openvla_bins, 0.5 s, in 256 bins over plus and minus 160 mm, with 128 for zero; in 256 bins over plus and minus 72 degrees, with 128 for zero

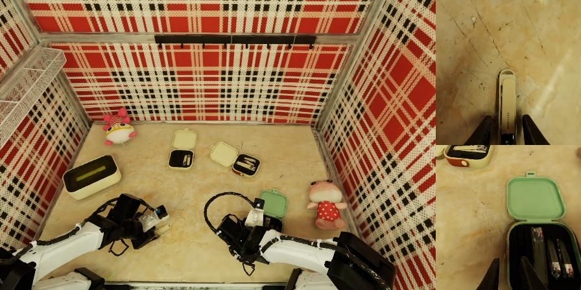R 126 273 851, 24 -9 96, 94 25 -22, 22. L -226 309 864, 42 37 83, 51 66 -55, 32. Camera 883, 1 -64 -76

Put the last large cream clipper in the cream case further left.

128 128 128 128 128 128 63 128 109 111 127 127 127 0
